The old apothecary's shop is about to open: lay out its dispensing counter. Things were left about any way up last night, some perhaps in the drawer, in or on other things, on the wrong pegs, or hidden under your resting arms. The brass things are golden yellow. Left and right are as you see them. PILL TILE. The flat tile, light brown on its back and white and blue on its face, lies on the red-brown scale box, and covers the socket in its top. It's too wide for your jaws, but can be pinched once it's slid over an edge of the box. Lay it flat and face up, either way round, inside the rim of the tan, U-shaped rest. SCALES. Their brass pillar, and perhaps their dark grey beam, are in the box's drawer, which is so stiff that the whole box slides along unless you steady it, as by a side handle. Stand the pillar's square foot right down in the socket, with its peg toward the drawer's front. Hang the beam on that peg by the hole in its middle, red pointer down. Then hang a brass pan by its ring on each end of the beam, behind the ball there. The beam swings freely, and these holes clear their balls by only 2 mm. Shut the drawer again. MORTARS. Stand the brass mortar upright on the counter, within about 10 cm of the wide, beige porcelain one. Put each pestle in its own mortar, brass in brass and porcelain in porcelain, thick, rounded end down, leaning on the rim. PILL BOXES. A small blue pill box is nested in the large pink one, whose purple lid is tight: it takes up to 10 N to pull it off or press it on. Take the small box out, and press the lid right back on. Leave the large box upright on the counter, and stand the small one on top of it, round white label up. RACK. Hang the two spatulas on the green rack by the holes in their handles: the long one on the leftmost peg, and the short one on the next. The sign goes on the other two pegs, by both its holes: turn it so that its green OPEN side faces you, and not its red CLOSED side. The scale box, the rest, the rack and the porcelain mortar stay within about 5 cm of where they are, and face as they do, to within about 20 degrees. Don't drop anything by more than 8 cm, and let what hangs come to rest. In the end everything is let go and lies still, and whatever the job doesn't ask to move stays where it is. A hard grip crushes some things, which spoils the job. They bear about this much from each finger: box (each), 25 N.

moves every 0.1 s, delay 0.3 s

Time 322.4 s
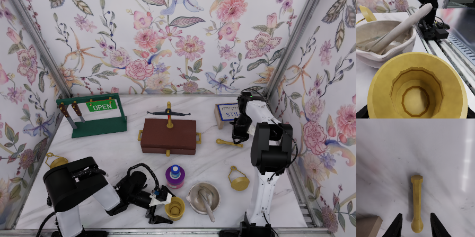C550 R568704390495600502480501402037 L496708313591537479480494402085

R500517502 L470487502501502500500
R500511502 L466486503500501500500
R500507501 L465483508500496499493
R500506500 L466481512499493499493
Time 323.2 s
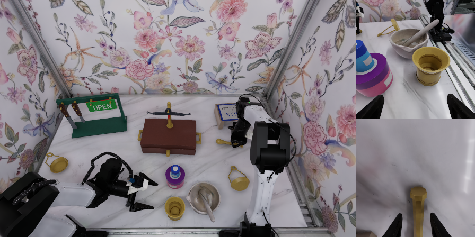C550 R568711391495600504480502402037 L478696323594533492491500400084

L479488506496493499500
R500500500500499500463 L480486506497493498493
R500500500500500500463 L478483511498492498493
R500500500500500500486 L472475519500488497500
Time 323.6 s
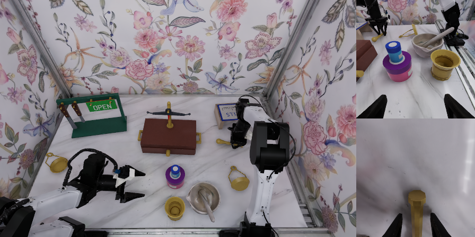C550 R568713390495600502480501402037 L468689331595530508508501400076

R500500500500500500489 L481478513501493497500
R500499500500500500489 L482476512501493497492
R500499500500500500488 L480475514500492497492
L473469520502488496500
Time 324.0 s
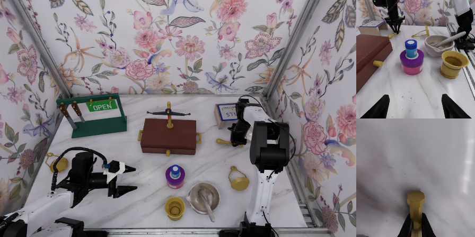C550 R568713390495600502480501402013 L460685336593529520521499402070

L482474514502493497500
L482475513501493496492
L480474515500491496492
L473469521501488496500
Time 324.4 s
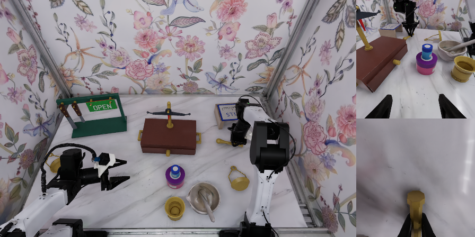C550 R568713390495600502480501402013 L452679342591527532534500406062

L481472514502492497500
L483473513502493497493
L484476511501493496493
L481475514501491496500
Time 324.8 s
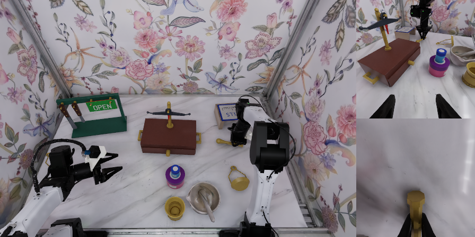C550 R568713390495600502480501402013 L444674348587525543545499411054

L484474513502492497500
L488475511504495498500
L490476510505496499500
L490479509505496500500
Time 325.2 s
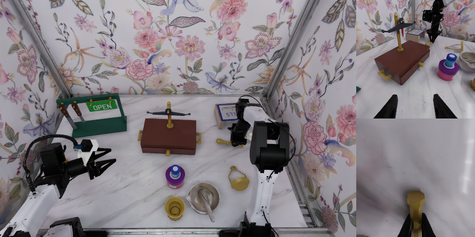C550 R568713390495600502480501402013 L439670352583523551553496416048

L491480508504496500500
L492481507504496500500
L492482508504496500500
L492482508504496500500
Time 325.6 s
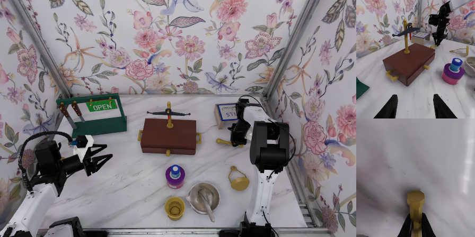C550 R568713390495600502480501402013 L436667354581521555557496418048

L491482508505496501500
L493483507505497501500
L495485506505498501500
L497487505504498501500
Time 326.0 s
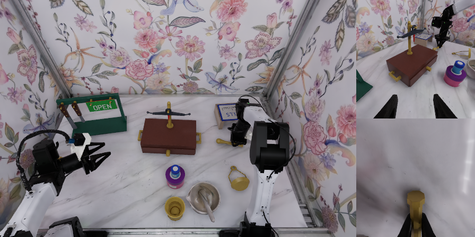C550 R568713390495600502480501402013 L434665356579520558560494420048

L497488504504498501500
L497488504504499502500
L497489504504499502500
L497490503503499502500
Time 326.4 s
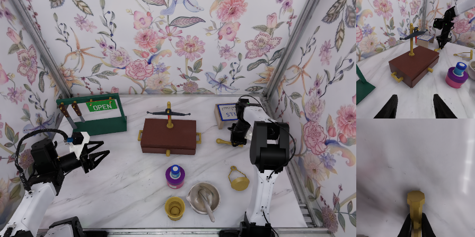C550 R568713390495600502480501402013 L433664357578520559561495421048

L498495501
hold
hold
hold
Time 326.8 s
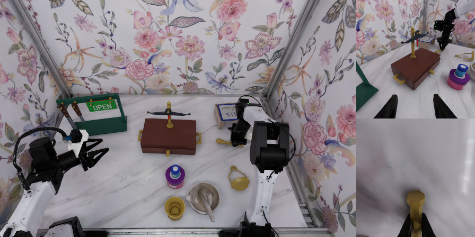C550 R568713390495600502480501402013 L433662358578518560561497421048

hold
hold
hold
R500487501
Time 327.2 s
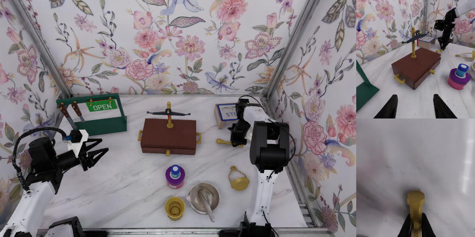C550 R568713390495600502480501402013 L432662357578519560562498421048

R500475501
R493464495503496498490
R487459487505491496490
R478460477507485493490
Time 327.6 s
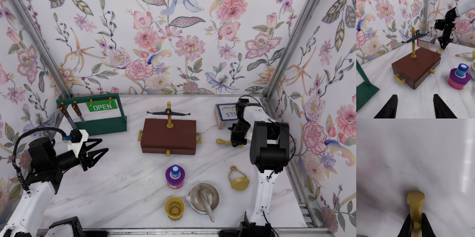C550 R568712390495600501480500402013 L432662357578519560562498421048

R473463472510481490490
R481476478508485492490
R483481482509485491490
R483482485511484490490
